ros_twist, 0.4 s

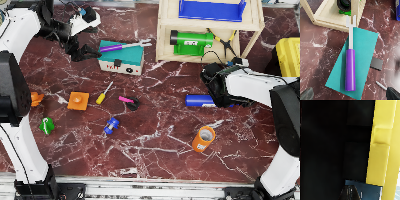R 321 -344 114, 33 -92 -22, 9 -20 98, 0. L 445 197 143, 17 -75 -64, -97 -22 0, 93. Camera -49 19 822, 41 0 -91, 2 -100 1

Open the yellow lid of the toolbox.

right_twist: {linear: {x: 0.019, y: -0.037, z: -0.009}, angular: {x: -0.11, y: -0.08, z: 0.26}}
right_gripper: {position: 0.000}
left_twist: {linear: {x: 0.001, y: 0.001, z: -0.001}, angular: {x: 0.01, y: 0.00, z: 0.00}}
left_gripper: {position: 0.093}
